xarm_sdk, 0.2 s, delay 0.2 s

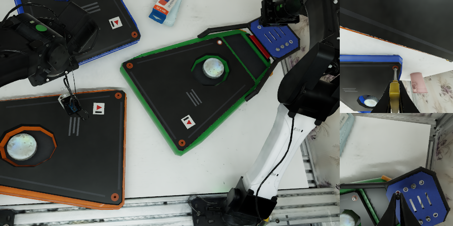R 518 -442 112, 37 3 -93, 10 -100 1, 10. L 346 138 106, 41 23 -88, -48 88 1, 12. Camera -11 -5 735, 35 -20 -92, -7 -98 19
right.set_servo_cartesian([518.2, -442.1, 112.2, 179.6, -21.6, 5.8])
right.set_gripper_position(87)
left.set_servo_cartesian([345.9, 138.0, 106.4, 179.6, 28.1, -151.3])
left.set_gripper_position(102)

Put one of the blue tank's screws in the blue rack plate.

right.set_servo_cartesian([517.3, -443.1, 99.6, 180.3, -20.2, 5.1])
right.set_gripper_position(41)
left.set_servo_cartesian([345.0, 137.6, 103.4, 179.2, 27.5, -151.4])
left.set_gripper_position(0)
